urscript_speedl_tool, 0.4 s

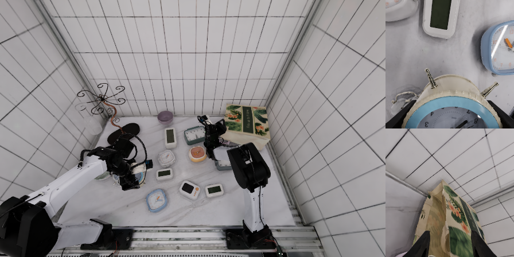R 160 648 598, 41 11 91, 57 -81 -16, 50. L -271 701 282, 18 98 5, 34 -1 -94, 81. Camera 800, 0 76 65, 100 0 0

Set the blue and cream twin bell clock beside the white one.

speedl(in_tool([0.026, -0.010, 0.047, -0.10, -0.13, -0.31]), a=5) # right
rq_move(125) # right
speedl(in_tool([-0.115, 0.016, -0.001, -0.05, 0.03, 0.06]), a=5) # left
rq_move(127) # left
